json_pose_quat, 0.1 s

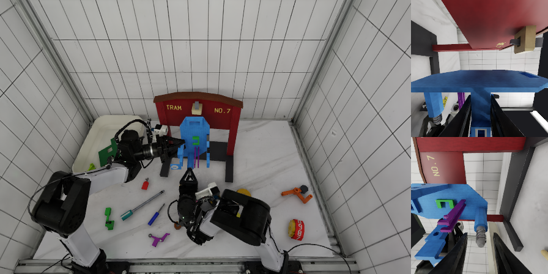R 315 -4 139, 100 -2 3, 3 0 -100, 41. L 385 24 236, 26 -97 -1, -3 -2 100, 28. Camera -120 -62 880, 64 0 -76, 0 -100 0
{"right": {"position": [0.315, -0.004, 0.139], "rotation": [0.504, -0.487, 0.498, -0.511], "gripper": 0.041}, "left": {"position": [0.385, 0.024, 0.236], "rotation": [0.696, 0.707, 0.082, 0.101], "gripper": 0.028}}

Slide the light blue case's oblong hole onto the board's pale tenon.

{"right": {"position": [0.321, -0.003, 0.138], "rotation": [0.504, -0.488, 0.497, -0.511], "gripper": 0.042}, "left": {"gripper": 0.000}}
